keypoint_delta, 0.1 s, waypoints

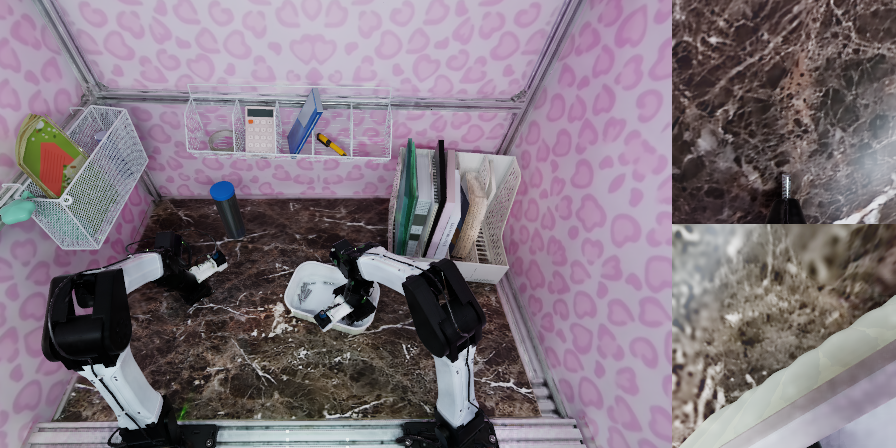R 39 856 381, -16 97 -18, -60 5 80, 18. L -354 860 460, 25 94 21, 69 -2 -72, 3. Camera 876, 1 77 64, 100 -1 0

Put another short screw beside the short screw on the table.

R504506497507499494502501501 L500501503497500505503499499
